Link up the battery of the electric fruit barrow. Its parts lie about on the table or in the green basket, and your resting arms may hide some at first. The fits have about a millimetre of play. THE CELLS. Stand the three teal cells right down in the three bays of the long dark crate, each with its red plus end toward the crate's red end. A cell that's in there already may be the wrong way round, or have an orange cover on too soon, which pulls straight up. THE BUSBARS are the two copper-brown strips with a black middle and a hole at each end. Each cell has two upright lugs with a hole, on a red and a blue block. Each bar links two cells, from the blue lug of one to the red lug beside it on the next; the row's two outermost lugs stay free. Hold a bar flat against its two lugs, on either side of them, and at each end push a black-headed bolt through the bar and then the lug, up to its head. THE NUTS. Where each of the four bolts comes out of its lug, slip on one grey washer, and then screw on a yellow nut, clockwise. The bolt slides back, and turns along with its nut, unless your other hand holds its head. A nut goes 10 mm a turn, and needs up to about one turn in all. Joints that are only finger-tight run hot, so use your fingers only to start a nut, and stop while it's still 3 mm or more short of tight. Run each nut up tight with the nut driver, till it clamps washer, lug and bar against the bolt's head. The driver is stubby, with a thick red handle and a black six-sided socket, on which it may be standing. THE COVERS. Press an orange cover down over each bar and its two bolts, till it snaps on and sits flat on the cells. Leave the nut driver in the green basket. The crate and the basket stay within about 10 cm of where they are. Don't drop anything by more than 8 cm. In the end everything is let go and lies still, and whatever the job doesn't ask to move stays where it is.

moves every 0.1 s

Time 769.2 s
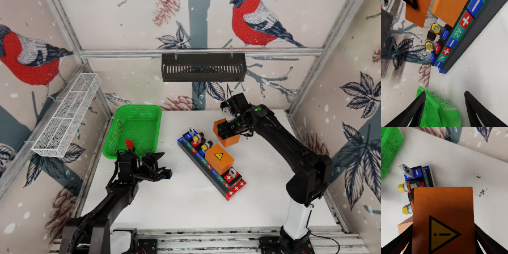C550 R539672385479588543590501543072 L473691358563539567508583444066

R463488495503490501490 L519498491511510494500
R463490495503490501490 L519498492512510494500
R466491497503491501490 L519496492513511494500
R463491499503491501490 L520501490512511494500
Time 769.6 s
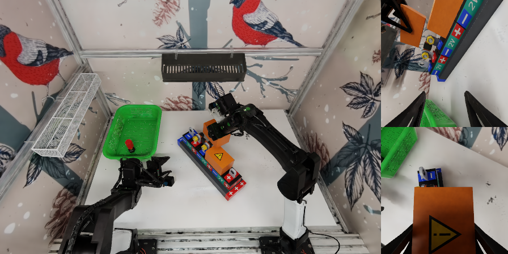C550 R528672384475587541586501551072 L478695355570533563506586449066

R464492497503491501490 L517499491511510495500
R473492496502493501490 L513493494511508496500
R480493496502494501490 L509488497510505496500
R484494498503496501490 L505488498507503497500
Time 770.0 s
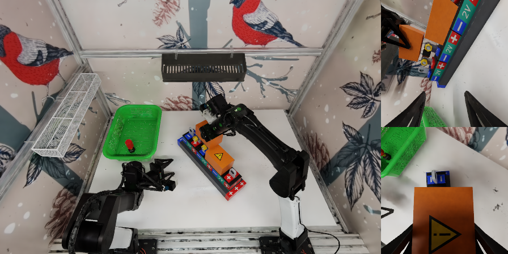C550 R520673384473588539582500557072 L481696354575527561505589455066

R484495498503496501490 L504491497505502498500
R483495498503496502490 L503494497503502498500
R484495499503496502490 L502496496502502498500
R484495500504497502490 L502497497
